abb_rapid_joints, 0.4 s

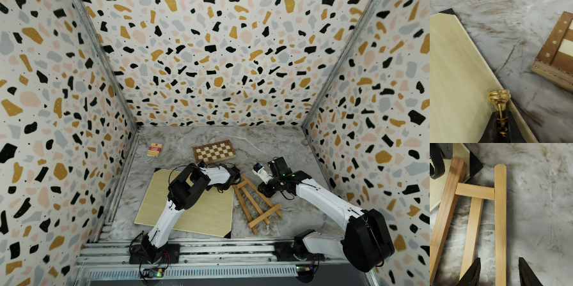R joints 22 74 46 -38 -7 -15, 259 -179 90, 32 25 -91, 62 -78 0, 42. L joints -47 131 87 -57 -55 -103, 356 121 22, 52 64 -57, 77 -64 -1, 12. Camera -117 75 888, 63 -3 -77, -2 -100 2
T_ROB_R: MoveAbsJ [22.0,74.4,45.7,-38.2,-6.6,-14.9], vmax, fine, tool0;
T_ROB_R: g_MoveTo 41.9;
T_ROB_L: MoveAbsJ [-47.1,131.5,86.5,-56.9,-55.3,-103.1], vmax, fine, tool0;
T_ROB_L: g_MoveTo 11.6;

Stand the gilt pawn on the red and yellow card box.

T_ROB_R: g_MoveTo 41.5;
T_ROB_L: MoveAbsJ [-46.8,127.2,90.3,-65.1,-54.1,-102.5], vmax, fine, tool0;
T_ROB_L: g_MoveTo 2.3;
